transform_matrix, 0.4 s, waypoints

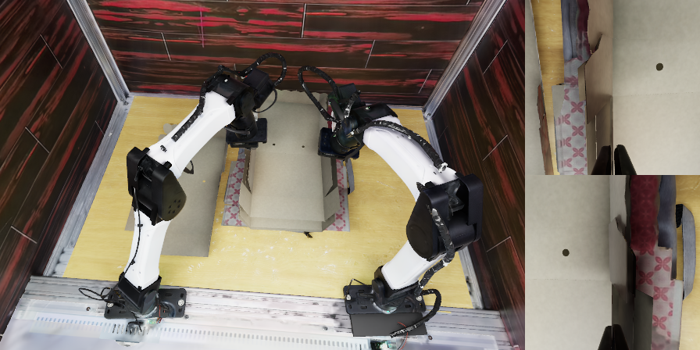R 352 -181 175, 34 15 -93, -9 -98 -20, 1. L 371 27 188, 19 -13 -97, -7 -99 12, 2. Camera -173 2 889, 54 0 -84, -2 -100 -1
right matrix: 0.934 -0.094 0.345 0.352 -0.155 -0.976 0.154 -0.181 0.322 -0.197 -0.926 0.175; gripper: 0.001
left matrix: 0.980 -0.069 0.187 0.371 -0.045 -0.990 -0.132 0.027 0.194 0.121 -0.974 0.188; gripper: 0.002

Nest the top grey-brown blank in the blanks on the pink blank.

right matrix: 0.927 -0.096 0.362 0.350 -0.177 -0.965 0.195 -0.181 0.330 -0.245 -0.912 0.155; gripper: 0.000
left matrix: 0.975 -0.079 0.209 0.371 -0.044 -0.984 -0.170 0.032 0.219 0.156 -0.963 0.164; gripper: 0.000
